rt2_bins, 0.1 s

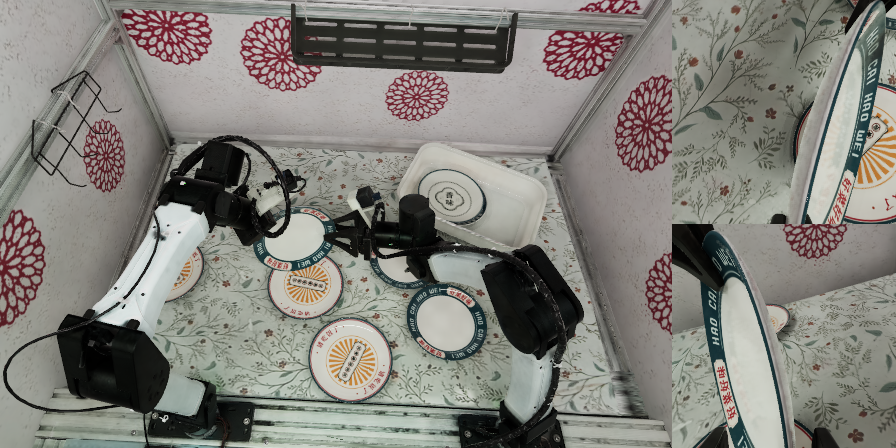R 358 65 163, 12 98 -13, 96 -15 -24, 37. L 340 193 213, 40 -38 -83, -81 -57 -12, 5. Camera -117 49 900, 56 1 -83, 5 -100 2

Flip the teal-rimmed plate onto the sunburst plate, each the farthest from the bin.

0 126 117 127 127 133 127 153 128 130 129 129 126 128 255
